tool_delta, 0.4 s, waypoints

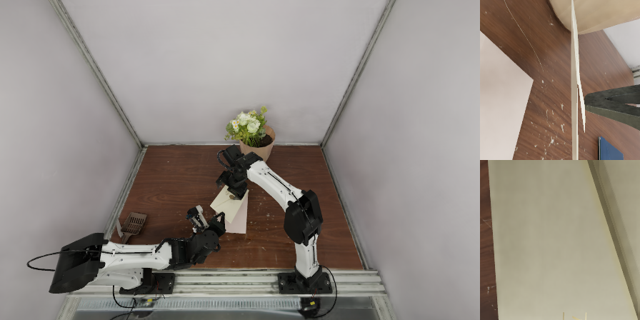R -60 742 428, -38 92 3, 82 35 -45, 79. L -77 742 321, 35 31 88, 55 -83 8, 1. Camera 903, 0 77 63, 100 1 0

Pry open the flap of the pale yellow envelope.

R499513471519494502501 L500501500500500500499
